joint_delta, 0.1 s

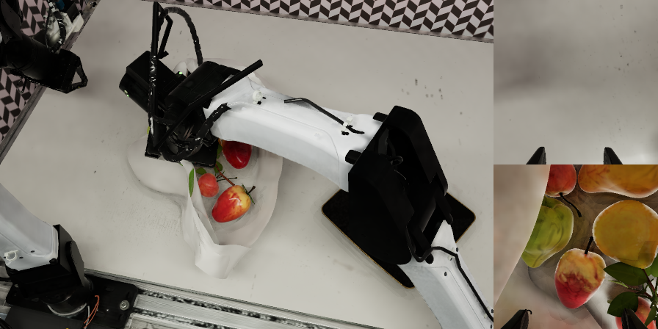R joints 65 133 120 -54 8 58, 248 184 92, 29 28 -91, 12 -96 -26, 63. L joints 25 88 65 -42 16 31, 347 414 125, 48 -9 -87, -18 -98 0, 39. Camera -129 -12 690, 53 11 -84, 20 -98 -1

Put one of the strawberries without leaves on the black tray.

R502542567445503496501 L500500500500500500501
